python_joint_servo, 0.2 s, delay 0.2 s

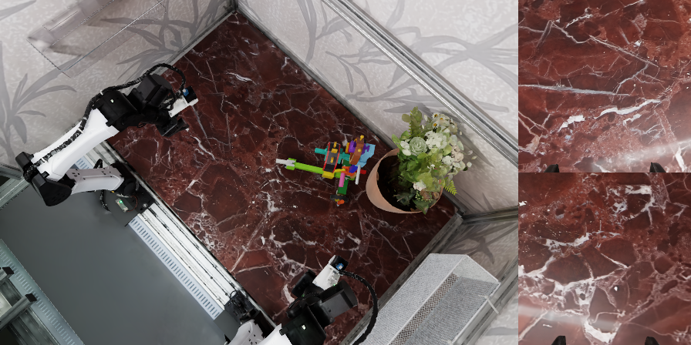R joints -11 62 68 -72 -9 -19, 231 -325 215, 41 7 -91, 16 -99 0, 46. L joints -2 68 68 -64 5 11, 273 280 207, 44 -10 -89, -24 -97 -1, 53. Camera 179 -152 1166, 15 15 -98, 71 -70 0
right.servo_j([-0.195, 1.089, 1.185, -1.264, -0.149, -0.330])
right.gripper.move(0.046)
left.servo_j([-0.034, 1.193, 1.193, -1.109, 0.086, 0.187])
left.gripper.move(0.053)

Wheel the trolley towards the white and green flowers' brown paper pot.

left.servo_j([0.102, 1.132, 1.199, -1.217, 0.115, 0.261])
left.gripper.move(0.054)
